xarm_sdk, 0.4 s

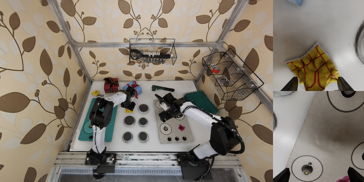R 269 -160 102, 17 9 -98, 47 -88 0, 93. L 384 132 35, 15 -8 -99, -40 -92 1, 62. Camera -117 54 888, 63 1 -78, 1 -100 -1
right.set_servo_cartesian([269.1, -160.2, 102.0, 179.7, -11.0, 27.9])
right.set_gripper_position(849)
left.set_servo_cartesian([384.2, 132.1, 34.6, 179.5, -9.9, -23.4])
left.set_gripper_position(562)

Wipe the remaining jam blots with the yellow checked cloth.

right.set_servo_cartesian([313.8, -58.2, 102.1, 180.7, -16.9, 42.4])
right.set_gripper_position(850)
left.set_servo_cartesian([384.0, 177.4, 94.1, 179.6, -10.3, -13.7])
left.set_gripper_position(564)
